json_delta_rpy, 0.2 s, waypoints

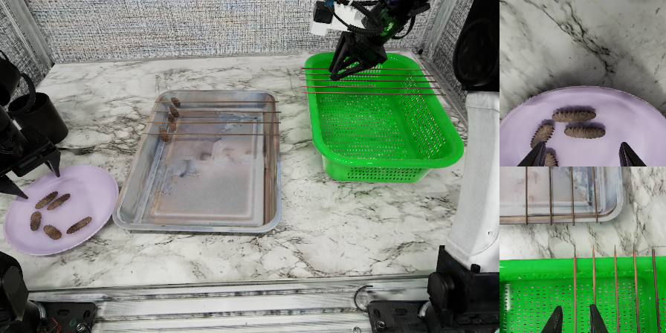R 435 -204 156, 7 53 -85, 100 -9 2, 19. L 233 362 61, 5 5 -100, 79 -61 1, 58. Camera -124 -39 500, 66 2 -75, 0 -100 -2

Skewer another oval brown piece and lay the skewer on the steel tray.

{"right": {"position": {"x": -7.1, "y": -16.4, "z": -11.3}, "rotation": {"roll": 1.0, "pitch": 2.0, "yaw": 0.9}}, "left": {"position": {"x": 0.8, "y": 7.2, "z": -10.8}, "rotation": {"roll": 1.4, "pitch": 0.5, "yaw": 3.0}}}
